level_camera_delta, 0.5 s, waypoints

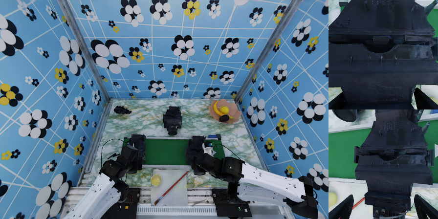R 204 777 251, -18 85 49, 98 21 -1, 91. L -183 815 265, 5 89 45, 100 -4 -2, 92. Camera 923, 0 78 62, 100 0 0

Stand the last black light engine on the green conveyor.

R590431523511499503501 L493467485523498487501
